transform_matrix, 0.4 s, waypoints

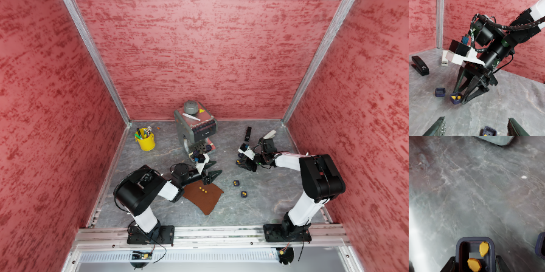R 344 -146 56, 28 66 -70, 89 -44 -6, 30. L 256 7 165, 38 -92 -2, -91 -38 17, 54. Camera -139 79 870, 64 -2 -77, -2 -100 1
right matrix: 0.347 0.895 0.282 0.344 0.607 -0.443 0.660 -0.146 0.715 -0.058 -0.697 0.056; gripper: 0.030
left matrix: 0.168 -0.909 0.380 0.256 0.043 -0.379 -0.924 0.007 0.985 0.171 -0.024 0.165; gripper: 0.054

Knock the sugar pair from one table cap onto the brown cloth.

right matrix: 0.778 0.566 0.274 0.314 0.133 -0.574 0.808 -0.100 0.614 -0.592 -0.522 0.112; gripper: 0.019
left matrix: 0.168 -0.909 0.381 0.256 0.043 -0.379 -0.924 0.007 0.985 0.172 -0.024 0.165
